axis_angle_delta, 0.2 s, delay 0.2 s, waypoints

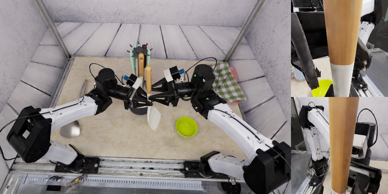R 196 -30 348, -15 99 -1, 99 15 -2, 35. L 192 -26 297, -30 -95 0, -95 30 3, 14. Camera -142 -11 825, 56 1 -83, 3 -100 2

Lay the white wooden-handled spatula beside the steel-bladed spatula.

right position: 1.3 -2.5 -0.4; rotation: -0.06 0.06 -1.00 6.4; gripper: 3.6
left position: 1.2 15.7 0.0; rotation: 0.12 -0.08 0.99 42.2; gripper: 0.0
